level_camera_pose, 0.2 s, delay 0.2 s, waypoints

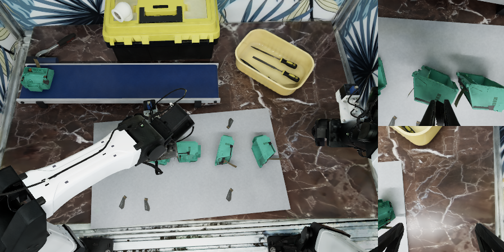R 378 723 293, 0 90 43, 100 -1 1, 92. L -82 764 262, -4 95 31, 99 -1 16, 13. Camera 871, 0 92 39, 100 0 0
R595681323500590543600499501092 L479691316496595531599499516013

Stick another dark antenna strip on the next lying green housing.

R594681323500590544600499501092 L480693315493591541598500519010
